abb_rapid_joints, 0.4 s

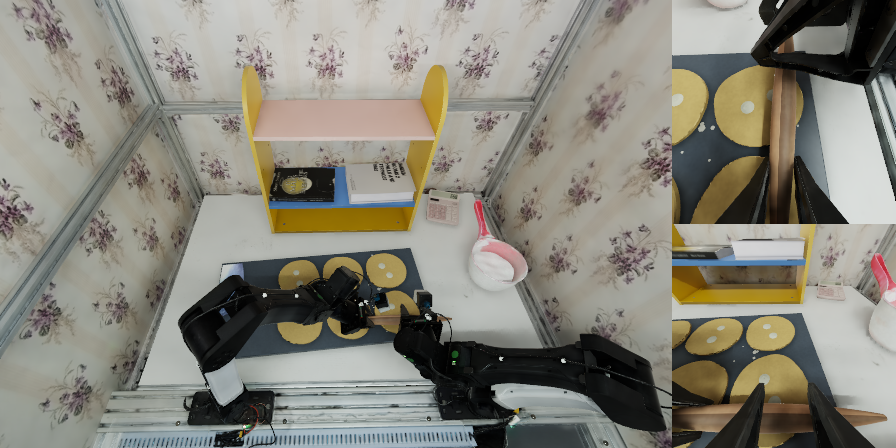R joints 66 62 14 0 58 43, 212 -160 96, 93 1 -37, 1 -100 -1, 42. L joints -50 100 47 1 25 29, 202 -49 49, 4 -70 -71, -100 -4 -1, 23. Camera -149 57 874, 65 -2 -76, -2 -100 1
T_ROB_R: MoveAbsJ [66.2,62.1,14.2,-0.3,58.1,43.4], vmax, fine, tool0;
T_ROB_R: g_MoveTo 42.3;
T_ROB_L: MoveAbsJ [-50.4,99.6,47.3,0.8,25.5,28.6], vmax, fine, tool0;
T_ROB_L: g_MoveTo 22.6;

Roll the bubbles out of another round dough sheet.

T_ROB_R: MoveAbsJ [67.1,68.3,14.7,4.3,59.3,47.2], vmax, fine, tool0;
T_ROB_R: g_MoveTo 41.7;
T_ROB_L: MoveAbsJ [-50.5,101.2,46.8,0.8,26.0,28.9], vmax, fine, tool0;
T_ROB_L: g_MoveTo 52.1;
